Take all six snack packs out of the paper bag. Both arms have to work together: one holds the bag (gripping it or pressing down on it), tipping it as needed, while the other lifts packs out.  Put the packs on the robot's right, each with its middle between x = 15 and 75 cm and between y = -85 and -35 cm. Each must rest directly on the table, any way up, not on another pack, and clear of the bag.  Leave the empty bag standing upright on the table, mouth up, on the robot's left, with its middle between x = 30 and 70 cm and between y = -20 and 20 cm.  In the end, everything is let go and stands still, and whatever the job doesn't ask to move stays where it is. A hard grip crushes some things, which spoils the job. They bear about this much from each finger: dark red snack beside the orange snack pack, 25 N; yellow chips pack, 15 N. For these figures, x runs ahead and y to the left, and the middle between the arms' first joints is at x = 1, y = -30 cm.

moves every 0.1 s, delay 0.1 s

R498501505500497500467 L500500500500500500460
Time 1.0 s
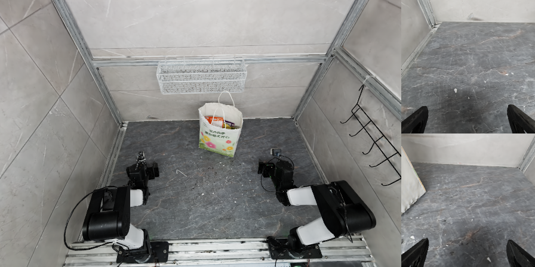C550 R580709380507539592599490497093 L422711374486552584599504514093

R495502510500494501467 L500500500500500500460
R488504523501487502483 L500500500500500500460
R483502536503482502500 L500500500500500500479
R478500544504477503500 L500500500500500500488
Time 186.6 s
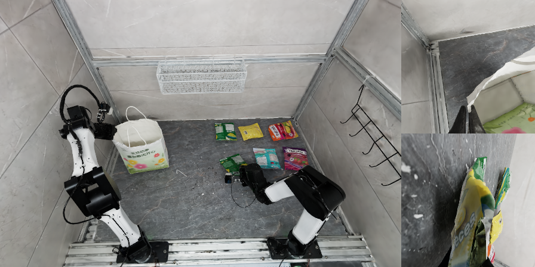C550 R547725375480552583486414550019 L394668394520576562597494477003

R511488508507506500500 L501503500503502499498
R512488508507506500500 L501504500503501499498
R512488508507506500500 L502503500503501499498
R511488508507506500500 L502500500503502499498
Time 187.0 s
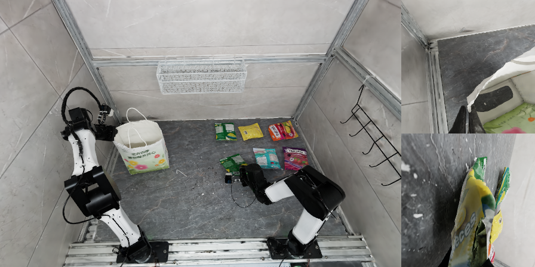C550 R548725375481551584487414550019 L394669394520576562597493477003

R507488507507505500500 L502500499502502499498
R502489506506503501500 L502500499
R500491505504501501500 L502500499
R499495502 L502500499
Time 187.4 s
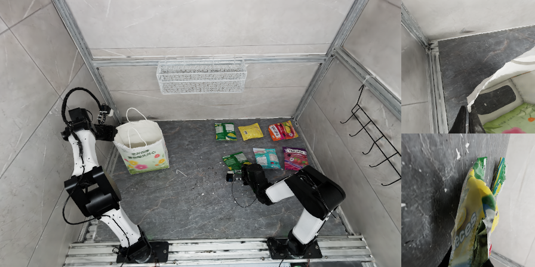C550 R551722377485547587488412546019 L394669394520575563597494477003

R498498501 L502500499
L503500499
L503500499
L503500499
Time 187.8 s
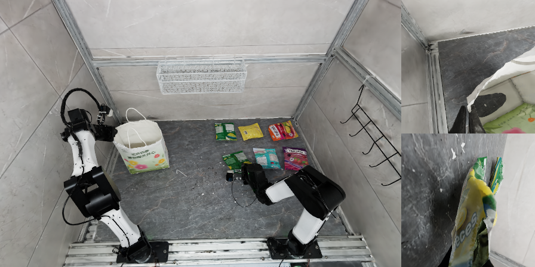C550 R550722377485546587489411545019 L394669394521574564597493477003

L502500499
hold
hold
hold
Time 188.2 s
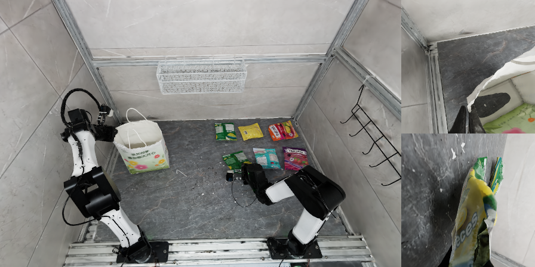C550 R550722377485546587489411545019 L394669394521574564597493476003

R499500500500500501538 L501500500500500500528
R499500500500500501538 L501500500500500500528
R499502500500500501523 L500499500500499500520
R499503500 L499497501
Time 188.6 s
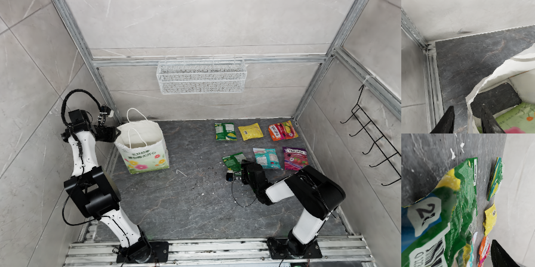C550 R550722378485546588489411545056 L395670393522574563597492475030

R499505498499500500500 L499497501
R500507496 L499497501
R502509486493500499500 L497494498
R504510477489500499500 L497491495
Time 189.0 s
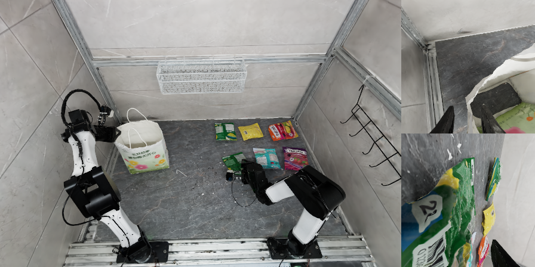C550 R550721378485545588489411544056 L395670393522574563597492475030

R507508463484501498500 L495482486
R507506452480500497500 L493473478
R507510459482500497500 L493475480
R510508457481501495500 L493469476
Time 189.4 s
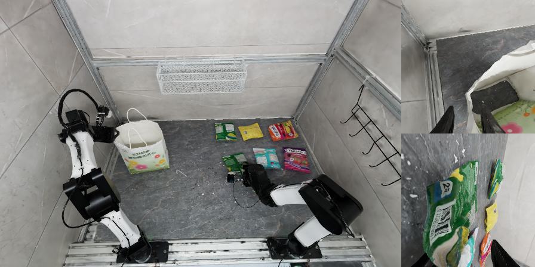C550 R550717371484551585490414550056 L393667390522574563597492477030

R512505454480501494500 L495468473
R509495456484500494500 L496474476
R509491466488501495500 L498480481
R509497474489502494500 L502488487
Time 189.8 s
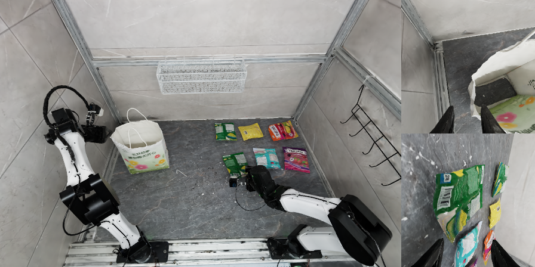C550 R551711362483558580489419557056 L391659384520574565597493478030

R510503478489502494500 L503493491
R509503481491502494500 L500493492
R508502484493502495500 L499492494
R506501487494501496500 L499491495
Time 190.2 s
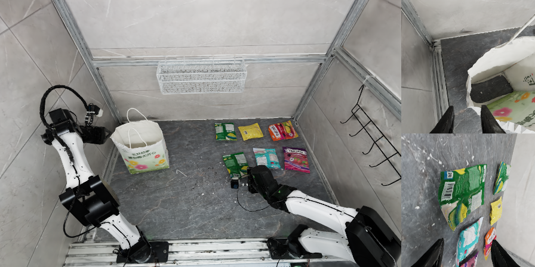C550 R552708357485562577488422561056 L392658382521574563597492477030

R506501488495501496500 L499492497
R505499489496501497500 L499493497
R504497489496501497500 L499493497
R504497490496501497500 L499493497
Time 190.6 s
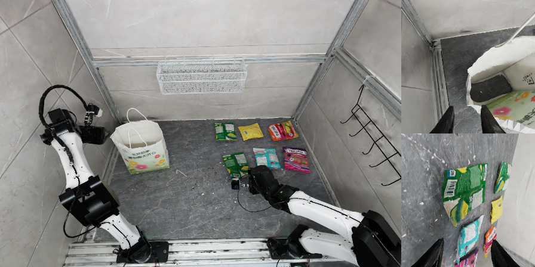C550 R553706356485564576488423562056 L392658381522574563597492476030

R504500492497501497500 L499493498
R505503492497501497500 L500495499
R505506493496501497500 L501497499
R505506493496501497500
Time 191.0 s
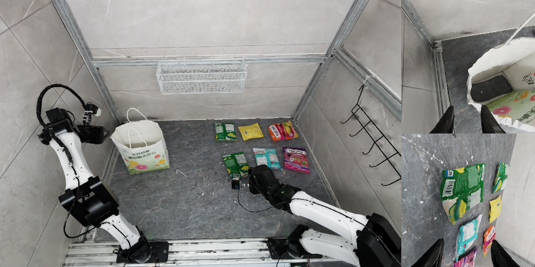C550 R553704355485563576488423562056 L391656381521574564597493476030

R504506493496501497500
R504505494497501497500
R503504495498501498500
R502502497
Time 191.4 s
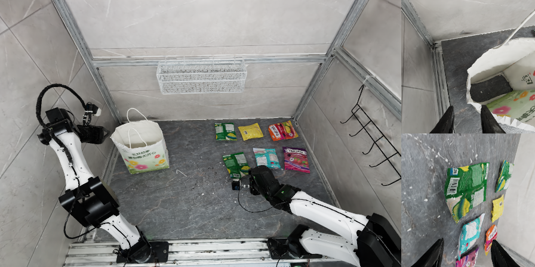C550 R553705354487565575487424564056 L391656381521574564597493476030

hold
hold
hold
hold
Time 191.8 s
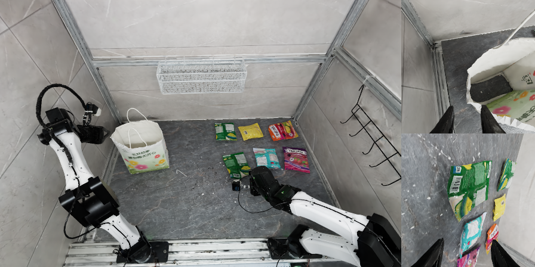C550 R554706353488566574486425565056 L391656381521574564597493476030

hold
hold
hold
hold
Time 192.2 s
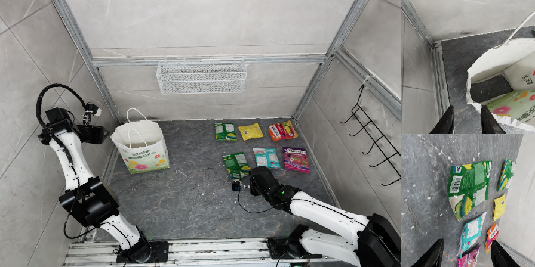C550 R554706353488566574486425565056 L391656381521574564597493476030

hold
hold
hold
hold
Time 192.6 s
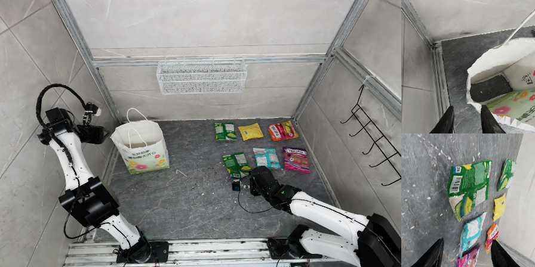C550 R554706353488566574486425565056 L391656381521574564597493476030

hold
hold
hold
hold
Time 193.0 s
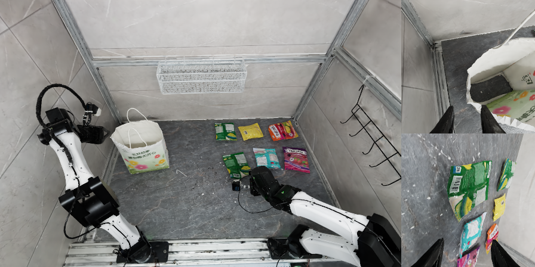C550 R554706353488566574486425565056 L391656381521574564597493476030

done
